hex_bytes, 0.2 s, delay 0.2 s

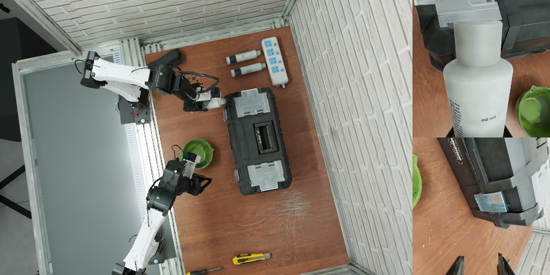R -11 1139 -12, 75 64 15, 66 -71 -25, 33. L -12 1121 275, 56 81 -17, -6 -16 -99, 34. Camera 1332, -1 99 13, 100 1 0

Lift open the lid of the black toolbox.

82B7E98277AA81D7C0A6B87370F7FC83477F796FFF
